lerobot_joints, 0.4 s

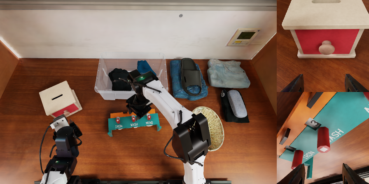R joints 31 120 105 -79 -20 72, 304 -1 127, -24 27 -93, -68 -73 -4, 40. L joints -2 47 11 5 -29 -17, 265 322 111, 75 46 -48, 52 -85 0, 46. Camera 60 -15 820, 47 -1 -88, 0 -100 1
{"right_j1.pos": 30.5, "right_j2.pos": 119.9, "right_j3.pos": 105.1, "right_j4.pos": -79.1, "right_j5.pos": -20.3, "right_j6.pos": 72.5, "right_grip.pos": 42, "left_j1.pos": -1.9, "left_j2.pos": 47.5, "left_j3.pos": 11.1, "left_j4.pos": 4.6, "left_j5.pos": -28.7, "left_j6.pos": -16.9, "left_grip.pos": 48}

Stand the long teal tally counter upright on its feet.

{"right_j1.pos": 30.1, "right_j2.pos": 121.0, "right_j3.pos": 100.0, "right_j4.pos": -74.4, "right_j5.pos": -20.4, "right_j6.pos": 71.5, "right_grip.pos": 42, "left_j1.pos": -1.9, "left_j2.pos": 47.5, "left_j3.pos": 11.1, "left_j4.pos": 4.6, "left_j5.pos": -28.7, "left_j6.pos": -16.9, "left_grip.pos": 48}
